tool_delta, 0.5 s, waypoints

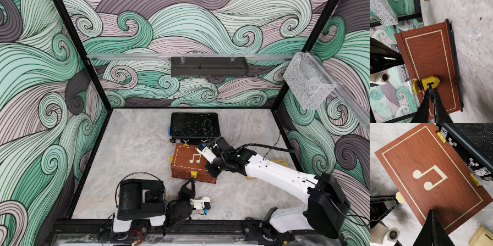R 103 747 380, -37 86 35, 70 1 72, 0. L 28 797 328, 36 16 92, -26 96 -6, 9. Camera 871, 0 76 65, 100 0 0

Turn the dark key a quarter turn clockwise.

R495501502499498500500 L502496500502502503499
